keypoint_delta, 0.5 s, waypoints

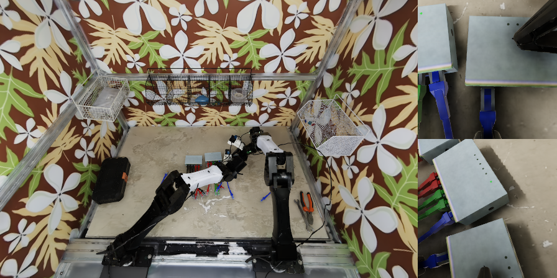R 122 847 591, -72 69 7, 34 26 90, 0. L 84 864 516, 6 77 63, 100 -1 -8, 6. Camera 886, -1 76 65, 100 2 0

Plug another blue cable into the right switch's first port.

R501517498505506496506507495 L499500504494500501505500500
